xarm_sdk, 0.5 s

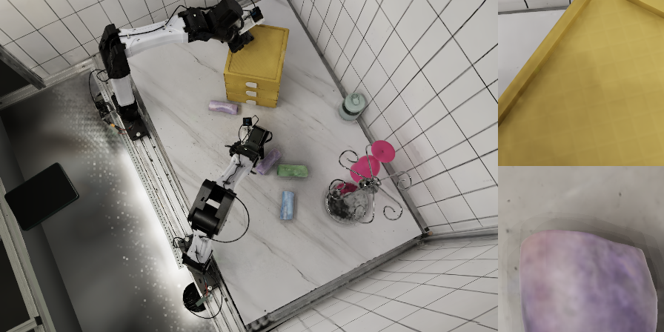R 341 -9 14, 17 39 -90, 92 -40 0, 32. L 487 265 236, 69 -5 -73, -8 -100 0, 0. Camera 163 -364 1391, 10 20 -97, 89 -45 0
right.set_servo_cartesian([340.8, -9.5, 14.3, 179.7, -25.2, 66.7])
right.set_gripper_position(292)
left.set_servo_cartesian([486.6, 265.3, 236.1, -179.6, -43.5, -4.9])
left.set_gripper_position(0)

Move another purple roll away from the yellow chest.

right.set_servo_cartesian([335.3, -7.1, 76.8, 180.3, -24.0, 66.5])
right.set_gripper_position(132)
left.set_servo_cartesian([482.9, 264.3, 227.6, -179.8, -41.5, -4.9])
